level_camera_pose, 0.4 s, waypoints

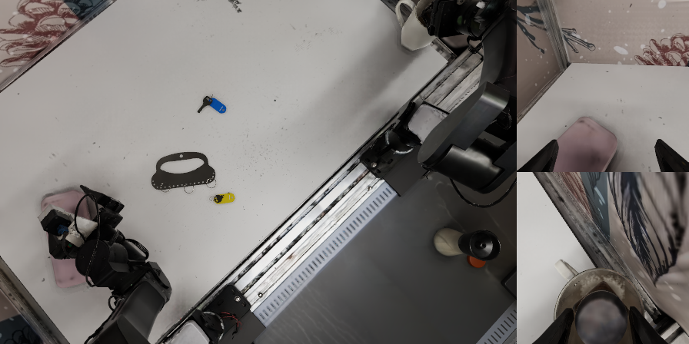R 390 646 449, -12 76 64, 99 1 17, 55. L -375 665 29, -78 22 58, 61 4 79, 93. Camera 770, 0 99 16, 100 0 0
R597662362488576564599501517055 L406666257422522558561504579093

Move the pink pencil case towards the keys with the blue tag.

R597653363488575565599501517056 L406667255427531561565506575093
